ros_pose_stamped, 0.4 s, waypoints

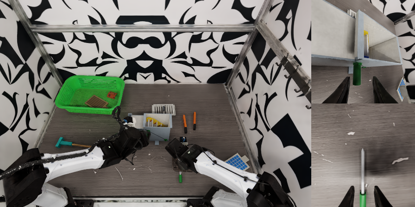R 173 -190 53, 25 -3 -97, -4 -100 2, 28. L 285 -21 135, 68 -47 -57, -3 -79 61, 34. Camera -108 -57 884, 62 -1 -79, -1 -100 1
right_pose: {position: {x: 0.1727, y: -0.1899, z: 0.0529}, orientation: {x: 0.991, y: -0.020, z: 0.128, w: 0.012}}
right_gripper: {position: 0.0277}
left_pose: {position: {x: 0.2854, y: -0.0206, z: 0.1353}, orientation: {x: 0.879, y: 0.106, z: 0.349, w: 0.307}}
left_gripper: {position: 0.0340}

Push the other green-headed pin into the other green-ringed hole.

right_pose: {position: {x: 0.1782, y: -0.1883, z: 0.0352}, orientation: {x: 0.991, y: -0.022, z: 0.129, w: 0.012}}
right_gripper: {position: 0.0285}
left_pose: {position: {x: 0.2753, y: 0.0045, z: 0.1526}, orientation: {x: 0.890, y: 0.107, z: 0.341, w: 0.284}}
left_gripper: {position: 0.0342}
